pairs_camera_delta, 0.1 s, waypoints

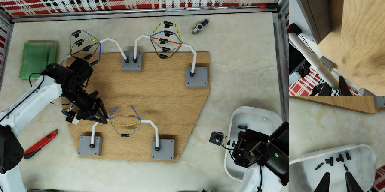R 290 140 779, -1 -7 100, 30 -95 -7, 25. L -139 82 896, 61 63 49, 12 -68 72, 10. Camera 942, -14 -26 -95

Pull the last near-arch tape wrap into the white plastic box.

R: position x=-64 y=+13 z=-5 rotation rx=-3.8 ry=-4.6 rz=-2.0 grip=+1 | L: position x=+0 y=+0 z=+1 rotation rx=-0.5 ry=+0.0 rz=-0.2 grip=-10
